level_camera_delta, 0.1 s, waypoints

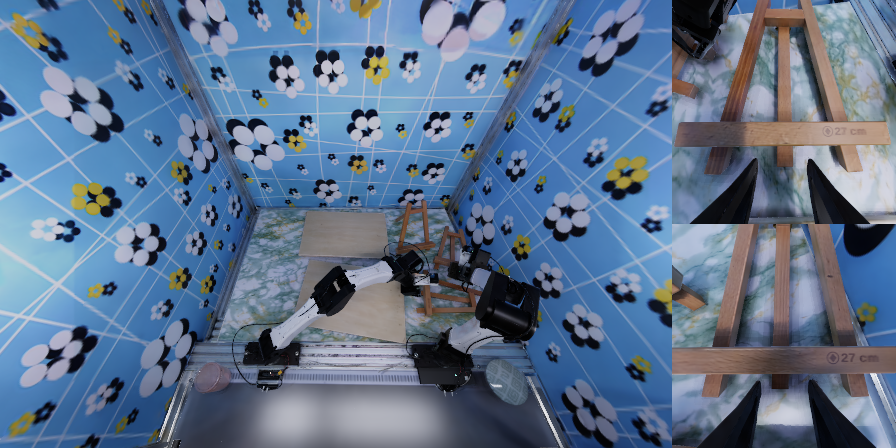R 517 873 431, 17 84 52, 95 1 -33, 49. L 325 868 348, 63 77 -12, -19 0 -98, 49. Camera 905, -2 77 64, 100 3 0

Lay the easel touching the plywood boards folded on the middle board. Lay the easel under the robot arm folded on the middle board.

R501508507503499498499 L504515498499500500499
